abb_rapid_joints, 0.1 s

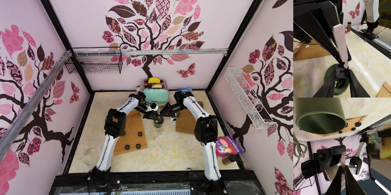R joints 17 139 126 -83 -69 94, 391 -19 175, -31 88 -37, -95 -26 17, 9. L joints -18 140 118 -67 69 88, 397 5 132, -29 -88 -37, -95 31 0, 30. Camera -85 39 907, 65 5 -76, 8 -100 0
T_ROB_R: MoveAbsJ [17.2,139.1,126.4,-83.1,-68.7,94.4], vmax, fine, tool0;
T_ROB_R: g_MoveTo 9.0;
T_ROB_L: MoveAbsJ [-18.1,139.5,117.7,-67.4,69.3,88.3], vmax, fine, tool0;
T_ROB_L: g_MoveTo 29.8;

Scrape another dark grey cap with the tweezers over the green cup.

T_ROB_R: MoveAbsJ [16.3,139.0,127.3,-81.0,-69.4,89.3], vmax, fine, tool0;
T_ROB_R: g_MoveTo 0.0;
T_ROB_L: MoveAbsJ [-17.8,139.0,116.7,-66.2,69.3,87.5], vmax, fine, tool0;
T_ROB_L: g_MoveTo 19.2;
